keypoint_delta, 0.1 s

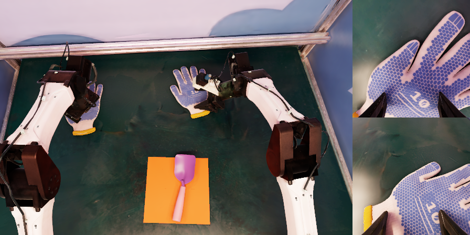R 83 741 389, -80 60 5, 7 1 100, 71. L -329 740 344, -29 95 14, 52 3 85, 71. Camera 760, 0 92 39, 100 0 0

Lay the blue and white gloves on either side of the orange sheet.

R498510485496506518521509524 L498509490525501503498502512
